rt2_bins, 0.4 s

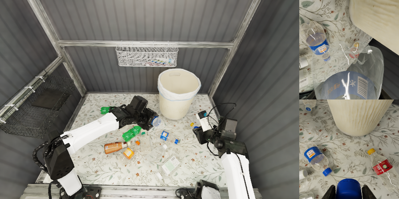R 272 -306 207, 68 24 -69, 34 -94 1, 29. L 330 -76 207, 33 -64 -69, 63 -40 67, 57. Camera -62 -59 809, 68 2 -74, 2 -100 -1

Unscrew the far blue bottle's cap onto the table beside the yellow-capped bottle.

0 174 75 99 125 168 82 255 128 128 127 128 128 128 211
